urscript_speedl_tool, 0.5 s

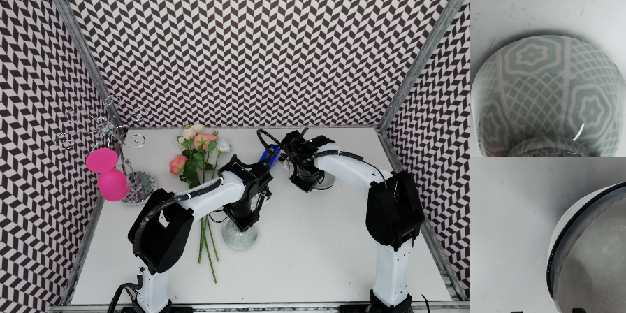R 250 781 504, 28 93 22, 65 -35 67, 25. L 11 802 369, -1 100 -1, 62 0 -78, 46. Camera 873, -1 78 62, 100 1 0

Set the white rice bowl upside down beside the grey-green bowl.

speedl(in_tool([0.001, 0.000, 0.022, 0.01, 0.00, -0.01]), a=5) # right
rq_move(185) # right
speedl(in_tool([-0.003, 0.001, 0.013, 0.00, 0.00, 0.00]), a=5) # left
rq_move(255) # left
